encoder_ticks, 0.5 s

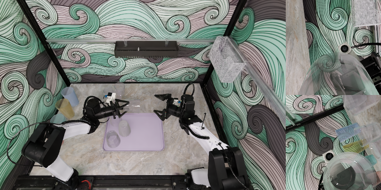R joints 9 77 44 14 -45 97, 354 -128 232, 55 81 -22, -40 2 -92, 96. L joints -20 95 43 48 48 -80, 353 35 210, 36 -93 -5, -10 -9 99, 70. Camera -129 -58 877, 65 0 -76, 0 -100 -1
2150,2921,2543,2210,1533,3148,96,1820,3129,2536,2589,2593,1143,70

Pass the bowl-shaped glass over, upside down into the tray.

2133,2901,2526,2173,1507,3123,97,1759,2996,2666,2006,2498,1493,55
